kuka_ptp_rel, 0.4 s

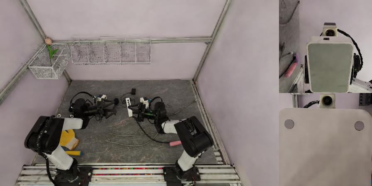R joints 25 96 36 60 -52 91, 304 -15 195, 22 98 -1, -2 0 -100, 69. L joints -9 97 37 60 69 -90, 333 94 191, 21 -98 -1, 3 -1 100, 91. Camera -121 -73 878, 64 0 -77, 0 -100 -1

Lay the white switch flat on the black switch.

R: PTP_REL {A1 -0.13, A2 0.31, A3 -0.04, A4 0.37, A5 -0.14, A6 0.11}
R: GRIP(27.8)
L: PTP_REL {A1 -0.08, A2 0.14, A3 0.03, A4 0.07, A5 -0.08, A6 0.02}
L: GRIP(91.7)
